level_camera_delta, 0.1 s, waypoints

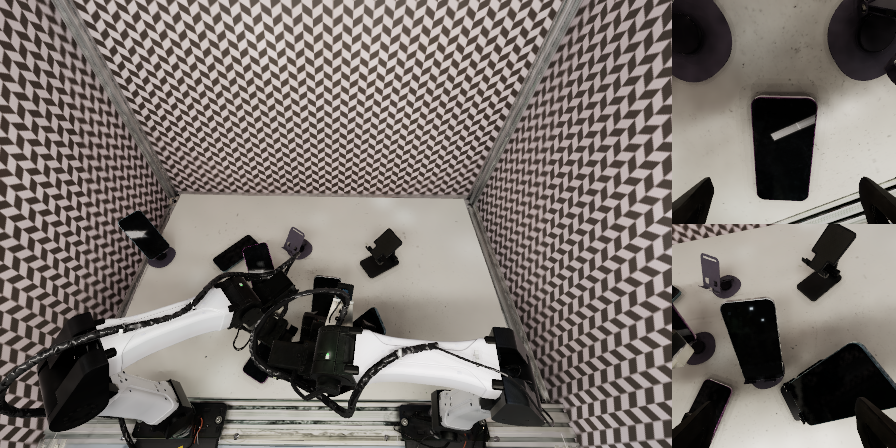R 14 655 258, 9 67 74, 98 6 -18, 98. L -155 780 277, 6 99 11, 88 0 -47, 98. Camera 869, 1 78 63, 100 -1 0

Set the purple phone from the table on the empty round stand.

R500500500500500500501 L502537504499500501501
